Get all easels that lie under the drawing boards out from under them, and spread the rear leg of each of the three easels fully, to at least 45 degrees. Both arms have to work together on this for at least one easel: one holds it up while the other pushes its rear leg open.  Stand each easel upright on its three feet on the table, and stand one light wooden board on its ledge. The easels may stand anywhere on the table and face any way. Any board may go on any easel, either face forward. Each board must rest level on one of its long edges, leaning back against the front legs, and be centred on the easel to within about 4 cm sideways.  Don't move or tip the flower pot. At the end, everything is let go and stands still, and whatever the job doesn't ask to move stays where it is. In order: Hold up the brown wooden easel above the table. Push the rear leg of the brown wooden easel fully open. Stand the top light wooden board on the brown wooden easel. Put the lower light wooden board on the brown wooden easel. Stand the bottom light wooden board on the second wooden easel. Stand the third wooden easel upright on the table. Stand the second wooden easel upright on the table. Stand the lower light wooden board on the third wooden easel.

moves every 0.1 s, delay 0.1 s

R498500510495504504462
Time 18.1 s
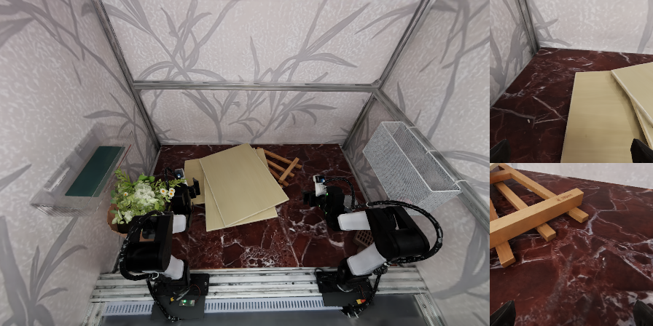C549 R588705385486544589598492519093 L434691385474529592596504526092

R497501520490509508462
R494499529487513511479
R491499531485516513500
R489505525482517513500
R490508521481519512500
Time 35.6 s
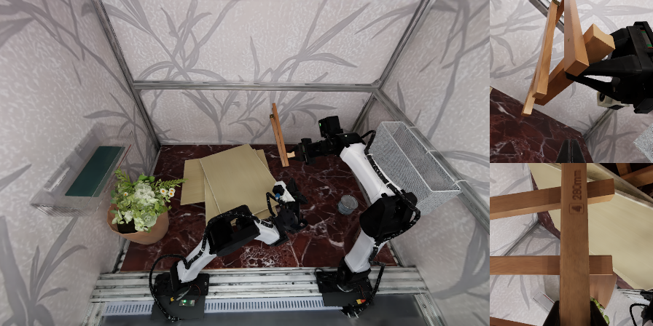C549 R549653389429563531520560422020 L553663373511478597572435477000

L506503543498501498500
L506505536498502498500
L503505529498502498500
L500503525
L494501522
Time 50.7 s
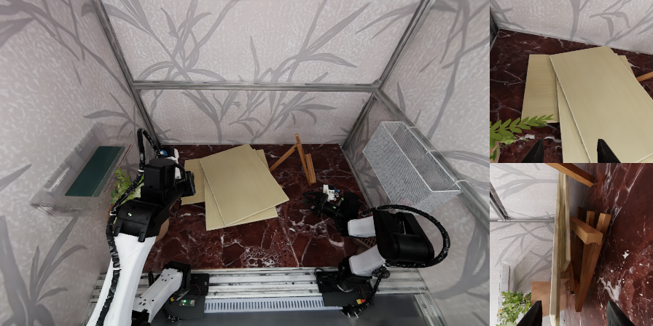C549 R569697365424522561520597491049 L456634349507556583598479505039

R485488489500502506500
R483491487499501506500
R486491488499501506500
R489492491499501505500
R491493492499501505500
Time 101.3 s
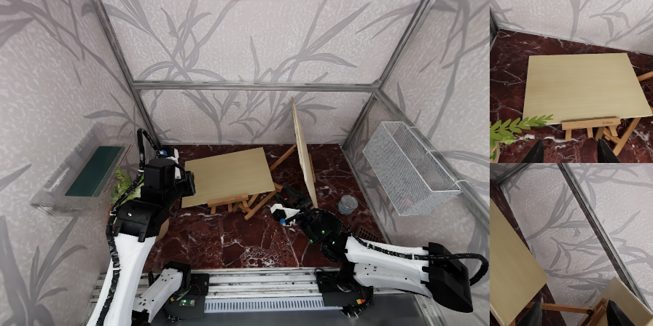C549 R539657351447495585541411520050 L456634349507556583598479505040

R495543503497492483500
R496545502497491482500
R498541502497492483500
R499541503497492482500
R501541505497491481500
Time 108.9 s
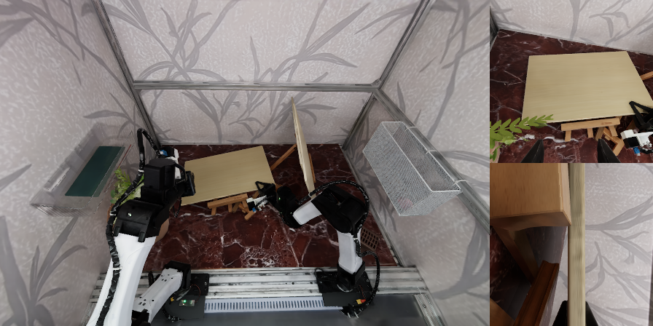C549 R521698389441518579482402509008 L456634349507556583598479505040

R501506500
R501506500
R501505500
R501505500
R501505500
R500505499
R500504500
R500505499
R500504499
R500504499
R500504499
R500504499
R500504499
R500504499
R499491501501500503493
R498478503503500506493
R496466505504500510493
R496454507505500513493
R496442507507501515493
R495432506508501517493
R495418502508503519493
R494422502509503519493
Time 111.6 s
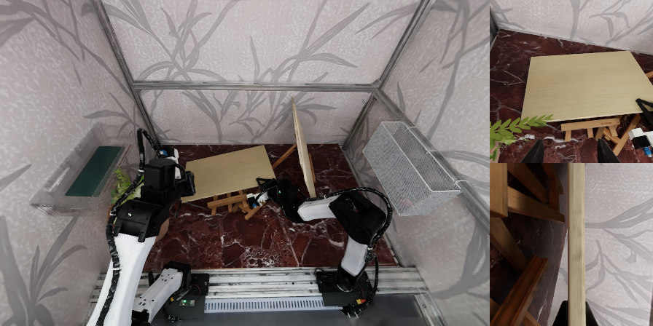C549 R521689388444526578479404517008 L456634349507556583598479505040

R490409501512509528493
R490409501512509527493
R491410503513508527493
R495416508515506527493
R496418510516505528493
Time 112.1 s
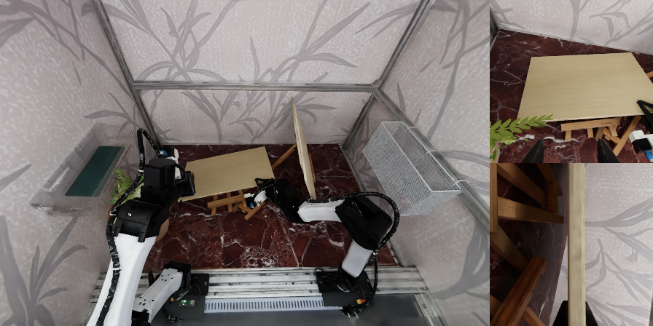C549 R520687385447529579480404521008 L456634349507556583598479505040

R496418510516505528493
R496418510517505527493
R496420510517505527493
R494422508517503527493
R491427506517500526493
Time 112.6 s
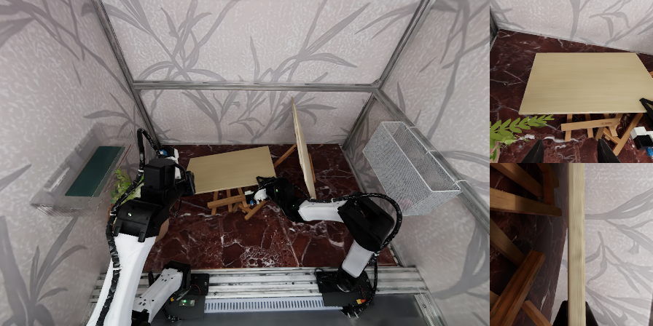C549 R521683387451528583484404523008 L456634349507556583598479505040

R487416498514504527493
R487427496513503524493
R488418491509508525493
R492415489505511527493
R502412487501512528493
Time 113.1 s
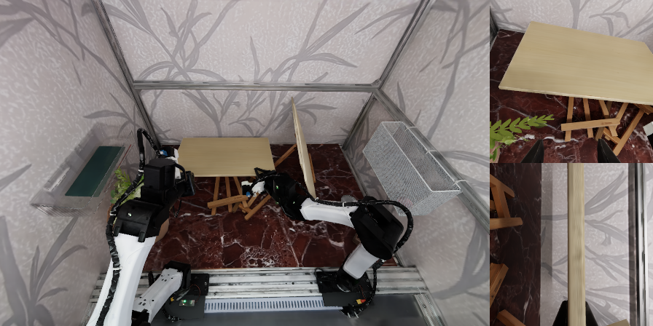C549 R516661384453516587506402521008 L456634349507556583598479505040

R511410487499511529493
R523412489498507529493
R529417490497503528493
R530423490497498527493
R529427491497494526493
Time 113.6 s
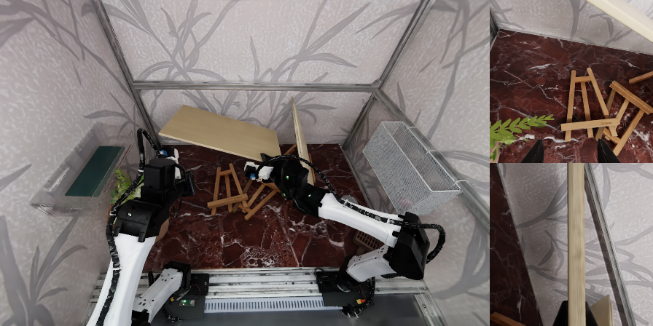C549 R524633377457511589531409526008 L456634349507556583598479505040

R525428492498493525493
R518426491500492525493
R508422489502492524493
R502419489505493523493
R497439494506494518493
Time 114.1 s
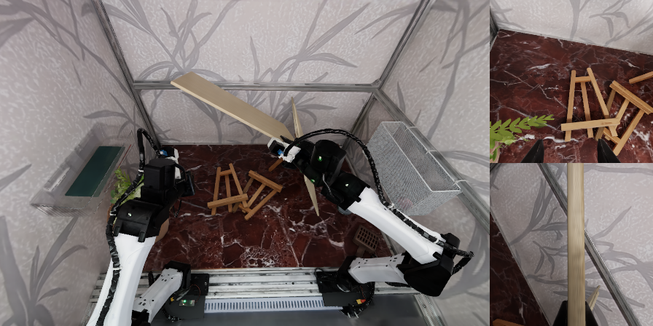C549 R535608373453506588551421533008 L456634349507556583598479505040

R495461499506496513493
R492483505505497508493
R490493507505497504493
R490490507506497504493
R490484507508497506493
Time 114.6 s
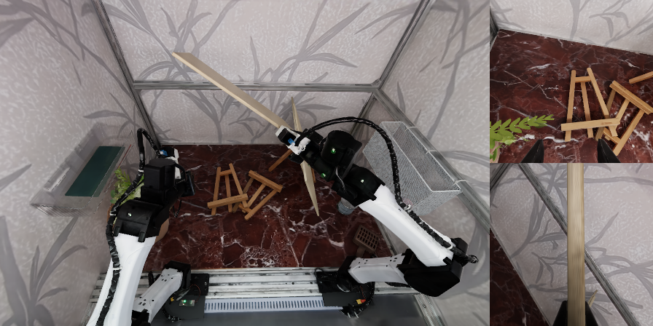C549 R536602371451506587555424536008 L456634349507556583598479505040

R491482507509498507493
R494480506509499507493
R497477504510500508493
R500475502510500508493
R501476501509500507493
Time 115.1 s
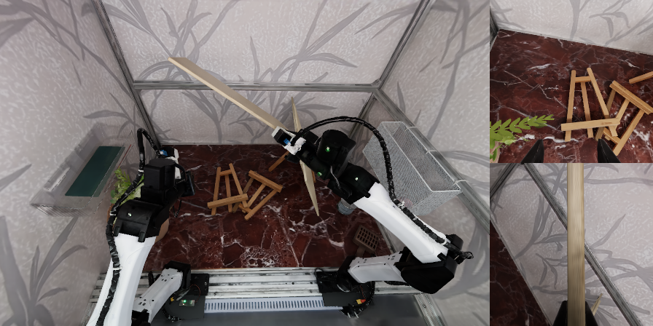C549 R534603373449505586554424536008 L456634349507556583598479505040

R501479500508500506493
R501484499506500505493
R500488499505500503493
R500493499503500502493
R500496499
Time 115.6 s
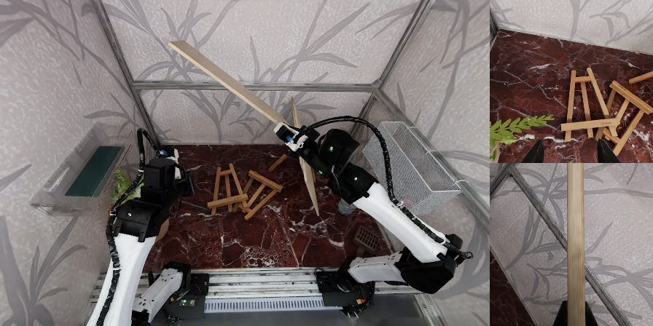C549 R534598374449496586558425531008 L456634349507556583598479505040

hold
hold
R500502499
R500502499
R500502499
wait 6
L506510510496499499506
L512519520492499499506
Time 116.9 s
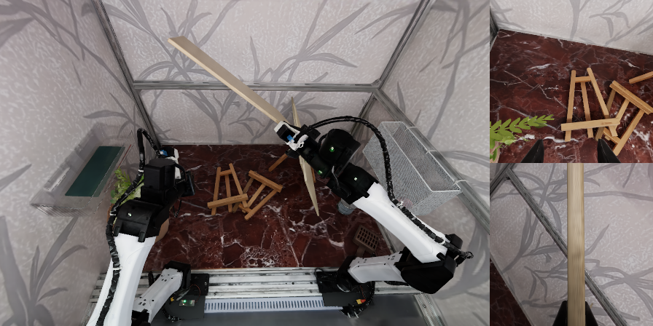C549 R534598374449495586559425531008 L456634349507556583598479506042

L517528528489499499500
L512523524491499499500
L512522523492498499500
L513523522492497499500
L517526526491498499500
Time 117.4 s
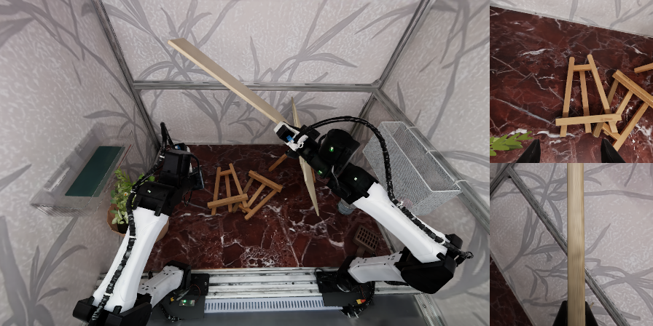C549 R534598374449496586558425531008 L463645358508567573597479508045

L512521521493498499500
L511520521494497500500
L514519521495497499500
L518526526493497500500
L513520521495497500500
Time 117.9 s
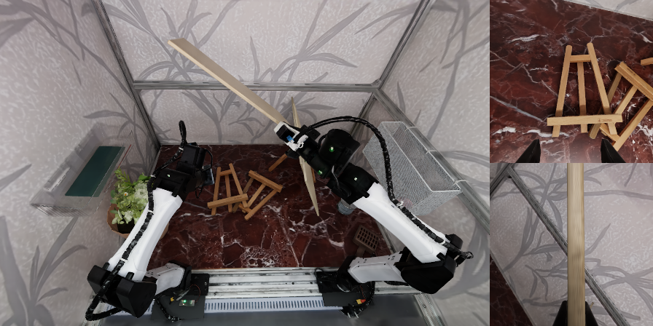C549 R534598374449496586558425531008 L469656366508577564597480512045

L513518521496497500500
L514516522497496499500
L518523527495496500500
L514518522496497500500
L513518521497497500500
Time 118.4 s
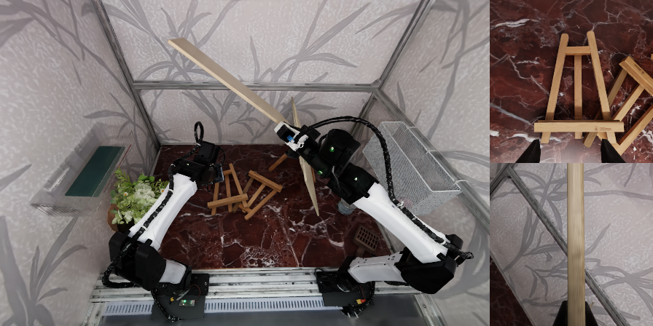C549 R534598374449496586558425531008 L475667374506583556597482516045

L514517522498496499500
L519523527497496500500
L514519521497496500500
L513521521497496500500
L513520523498495500500
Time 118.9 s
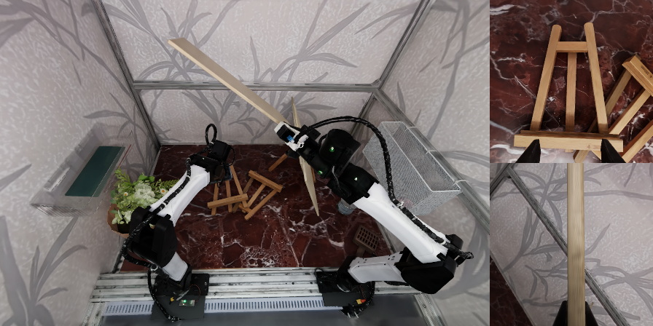C549 R534598374449496586558425531008 L481677382505586551596483520045

L517525528498495500500
L513521521498496500500
L511524520498496500500
L510523523499495499500
L513526527499494499500
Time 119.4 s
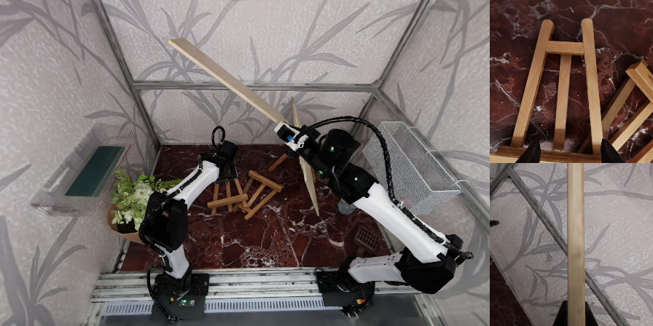C549 R534598374449496586558425531008 L485686389504588548595482524045

L511523522499495500500
L509521518499496500500
L506516516500496500500
L505514517500496500500
L504515514500497500500
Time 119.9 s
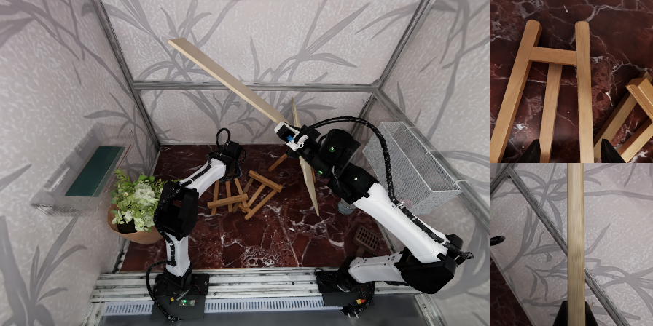C549 R534598374449496586558425531008 L489694395504589546594481528045

L503514512
L502512510499498501500
L502512509
L502512509499498501500
L501512508
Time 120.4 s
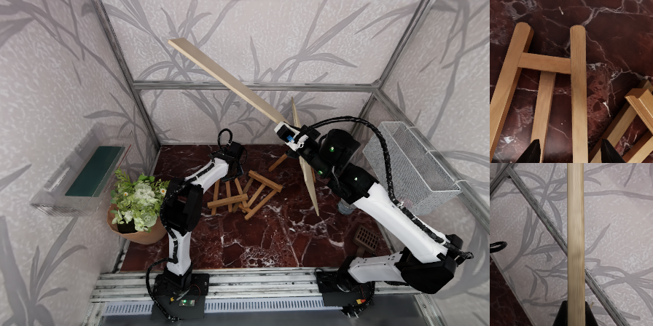C549 R534598374449496586558425531008 L491698398504589546594481530045

L501512508499497501500
L501509506
L500507505
L499505503
L499504503
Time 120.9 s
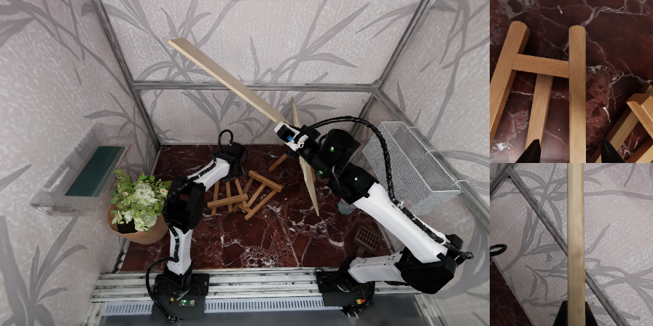C549 R534598374449496586558425531008 L491699400504589546593480531045

L499505503
L498505503
L498505501
L498504500
L498502499
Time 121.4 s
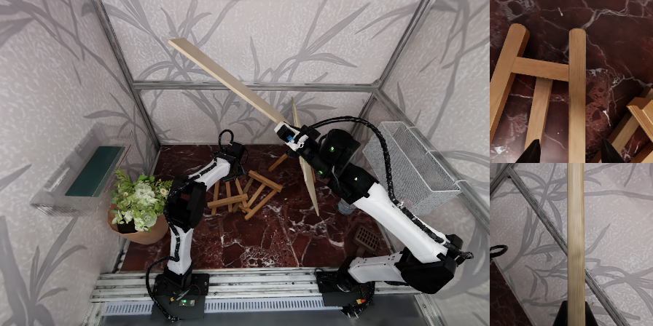C549 R534598374449496586558425531008 L491700401502589546593481532045

hold
L499501498
L499501498
hold
hold
hold
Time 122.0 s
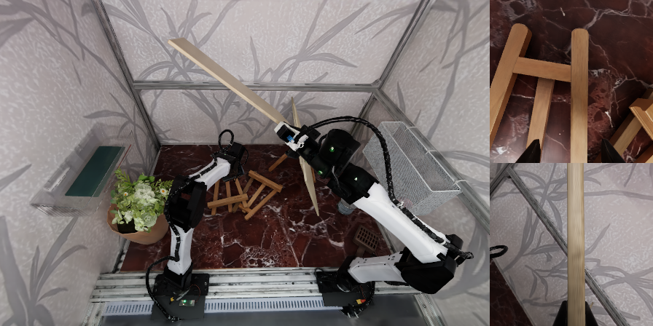C549 R534598374449496586558425531008 L491700400502589546593482532045

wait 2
L503506506502500497500
L506512512504500495500
L507519515504501495500
L507524514502501495500
L505524511501501497500
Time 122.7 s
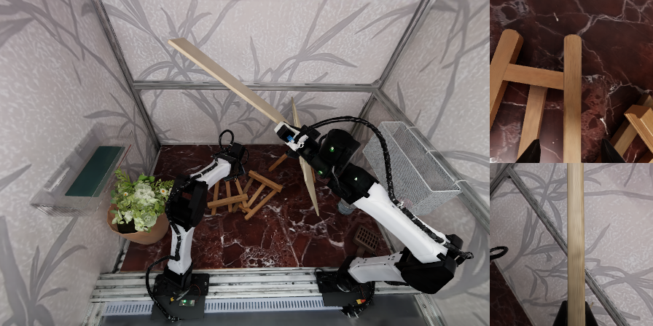C549 R534598374449496586558425531008 L492703404504587548593479531045

L503519509501501497500
L501513508501501497500
L501511507
L500513506
L501514506
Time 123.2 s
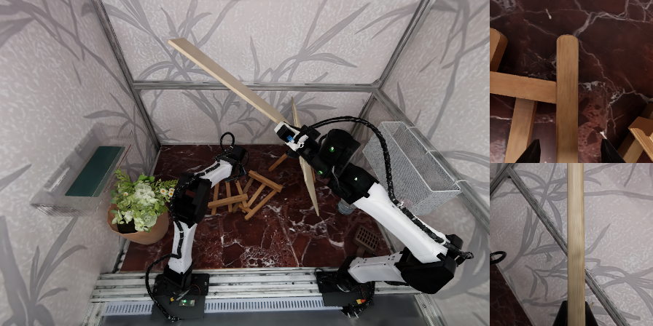C549 R534598374449496586558425531008 L493708406505587549592477531045

L501513506
L501510506
L500506505
L500503505
L500502504
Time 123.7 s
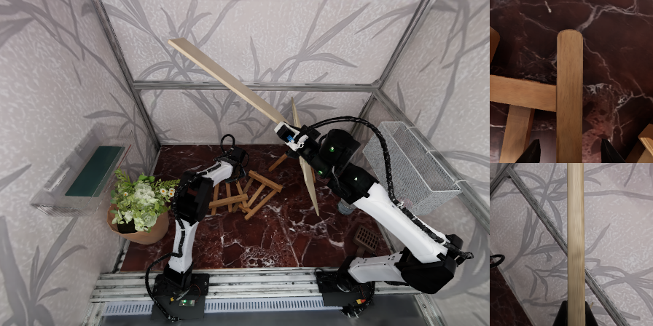C549 R534598374449496586558425531008 L493711407505587548592478532045

L500502504
L500502503
L500503502
L500503501500501500460
L501504499500501500460
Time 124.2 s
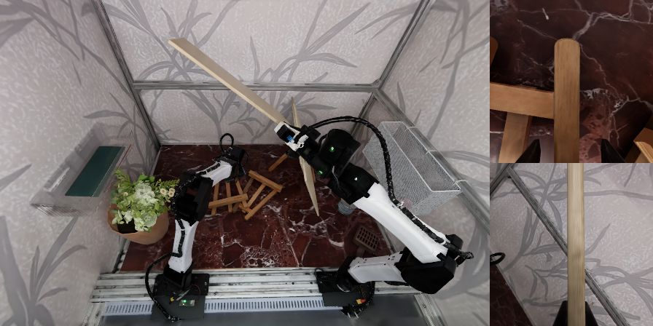C549 R534598374449496586558425531008 L493711408506587550592475531025

L500504498499500500475
L500504498499500500482
L500503498499500500482
L500503498499500500482
L500503498
L500503498
L500503498
L500503498
L500503498
L500503498
L500503498
L500503498
L499487499501499500490
L499470500502499500490
L499454501504499500490
L500438502506499500490
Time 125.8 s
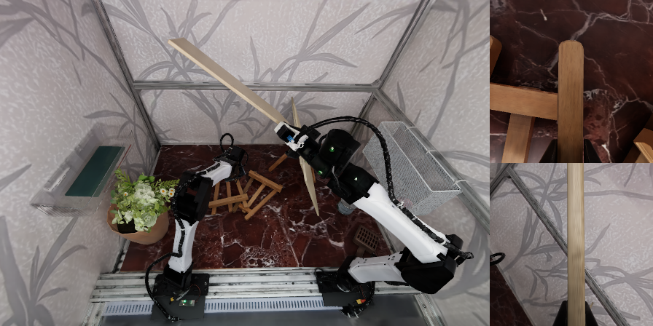C549 R534598374449496586558425531008 L493711408506587548592477531018

L504421506510501498490
L504425508512501497490
L507418508515503496490
L512411508518506495490
L511423507516505496490
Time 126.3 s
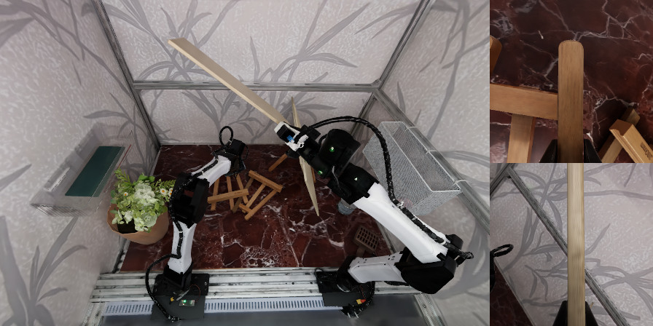C549 R534598374449496586558425531008 L494698409508585553592474528018

L516412510520507493490
L513425507517506494490
L518418508521509493490
L515427508519508493490
L519415510524510492490
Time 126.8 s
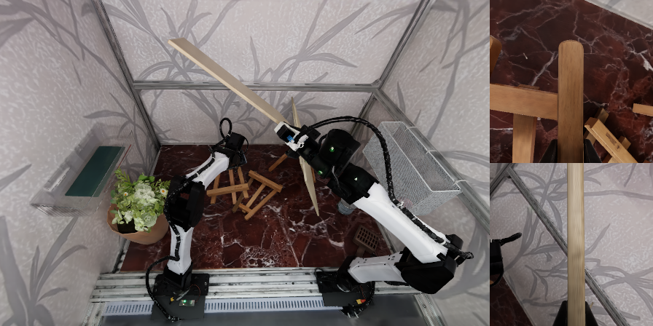C549 R534598374449496586558425531008 L497686411515578560593468518018

L516423509521508493490
L519416510525510492490
L516424508522508492490
L519415509526511491490
L515423506522509492490
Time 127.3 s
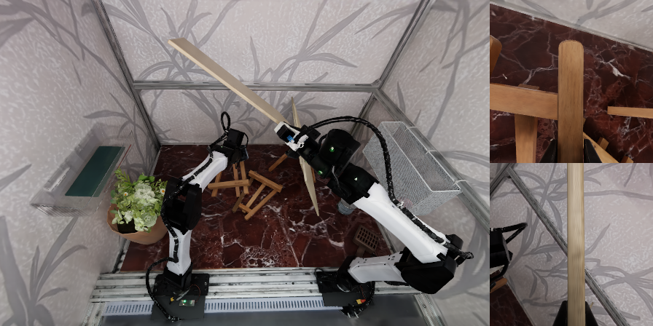C549 R534598374449496586558425531008 L502675415526568568592461504018

L516420506525512493490
L512429503522509494490
L514424504525512494490
L514425505528514494490
L514427506531517495490
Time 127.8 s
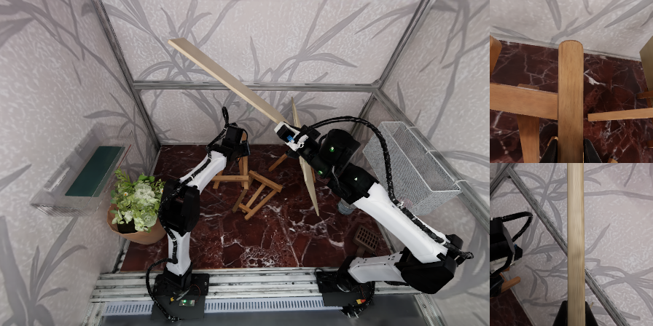C549 R534598374449496586558425531008 L506667417536559572590459488018

L508435511533518496490
L502440517535519497490
L496450523536519499490
L494457527535517500490
L498464524531515500490
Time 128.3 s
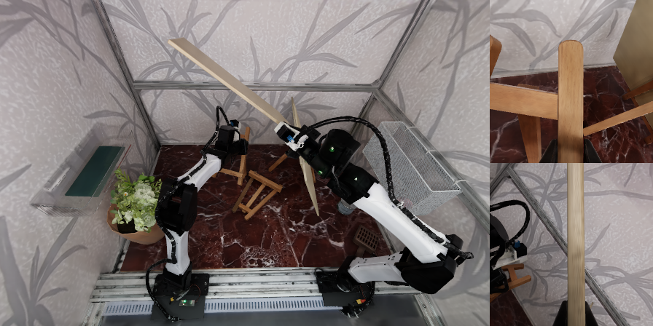C549 R534598374449496586558425531008 L505664423552540576585465461018

L501473521526513501490
L502474516523511501490
L501473513521509501490
L498474512518506501490
L497475511516505501490
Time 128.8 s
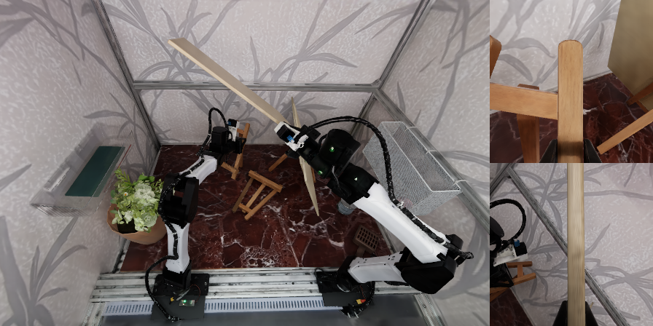C549 R534598374449496586558425531008 L504666430560530574580473446018

L497475510515504501490
L497476510514503501490
L496477511514503501490
L495477511513502501490
L496477510512502500490
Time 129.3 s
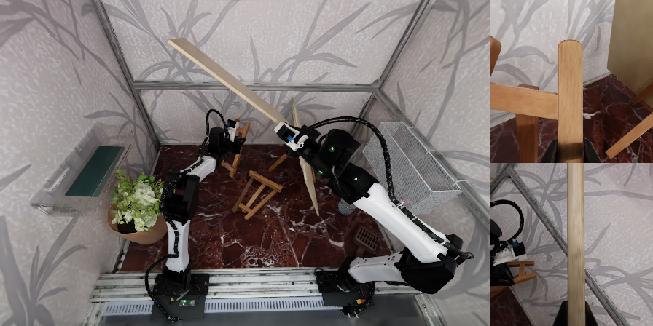C549 R534598374449496586558425531008 L503668432563525573578478441018

L496476508510501500490
L497475506509500500490
L498474505508500500490
L498474505508499500490
L498474505508499500490
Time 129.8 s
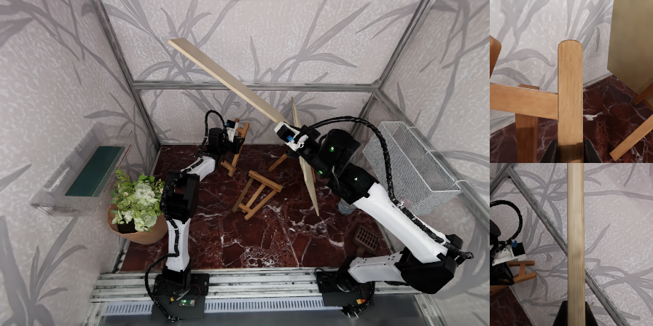C549 R534598374449496586558425531008 L503668433564524573577480439018

L498474505508499500490
L499476504507499499490
L500481503505500499490
L500487501504500499490
L500490500
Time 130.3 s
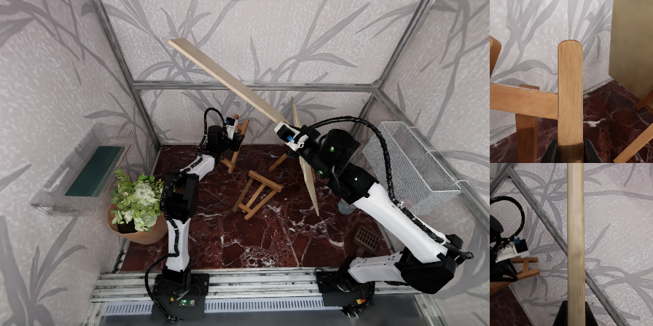C549 R534598374449496586558425531008 L502664434563521575577483439018

L500493499
L500494499
L500495499
L500496499
L500497499
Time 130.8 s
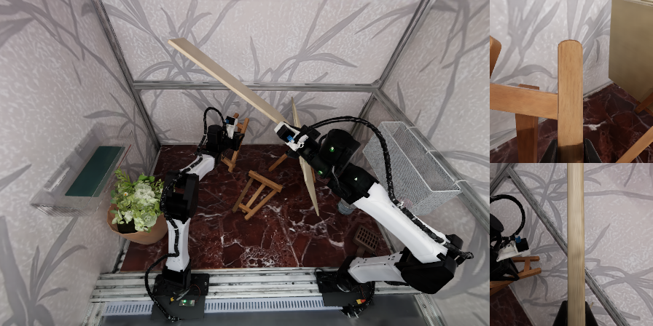C549 R534598374449496586558425531008 L502663435564519575577484439018

L500498499
L500498499
L500498499
L500498499
L500498499
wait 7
L508502506
L516505514
L523509520
L527520525
L524543519495500502490
